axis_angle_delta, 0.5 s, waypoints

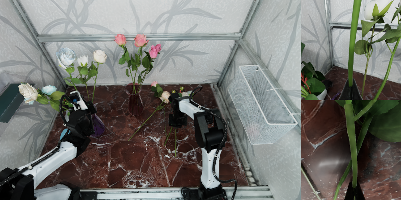R 374 -210 13, -1 0 -100, -16 -99 0, 3. L 386 274 289, 94 34 6, 34 -94 5, 2. Camera -114 -51 882, 63 -1 -78, -2 -100 0

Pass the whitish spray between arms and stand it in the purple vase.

right position: -1.2 -0.4 4.1; rotation: -0.22 -0.97 -0.14 6.2; gripper: 0.0
left position: 1.0 -0.4 -4.3; rotation: 0.05 0.99 -0.13 7.9; gripper: 3.1
